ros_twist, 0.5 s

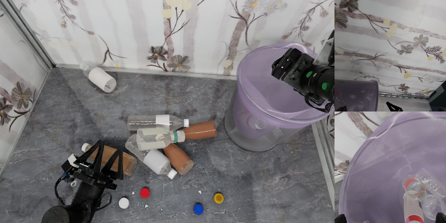R 510 -274 338, 72 5 -69, -28 -89 -37, 85. L 319 161 215, 96 -25 16, -7 32 94, 82. Camera 149 -9 751, 49 5 -87, 9 -100 -1

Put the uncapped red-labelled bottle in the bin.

right_twist: {linear: {x: 0.000, y: 0.001, z: 0.000}, angular: {x: 0.00, y: 0.00, z: 0.00}}
right_gripper: {position: 0.085}
left_twist: {linear: {x: 0.000, y: 0.000, z: 0.000}, angular: {x: 0.00, y: 0.00, z: 0.00}}
left_gripper: {position: 0.083}
